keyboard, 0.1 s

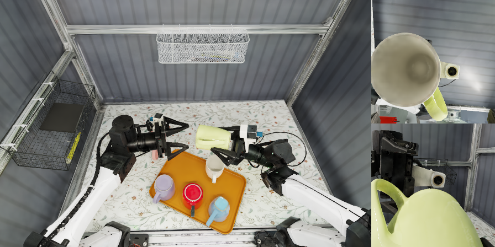R 102 544 370, -94 -20 29, 30 -1 95, 77. L -8 516 360, 99 3 16, 1 -99 12, 97. Camera 882, -1 78 63, 100 1 0

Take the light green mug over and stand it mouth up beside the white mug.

R> a1 f1 x41
